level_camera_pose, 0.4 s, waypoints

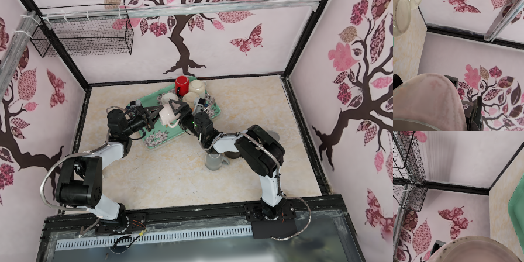R -110 763 545, -70 2 71, 10 99 8, 93. L -164 732 519, 78 5 62, -7 -98 17, 9. Camera 956, -2 87 49, 100 2 0
R473691386430502571510599508093 L459683380578505562493402517009

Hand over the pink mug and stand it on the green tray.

R473691385429503570502600498093 L459682379580502560501400503000
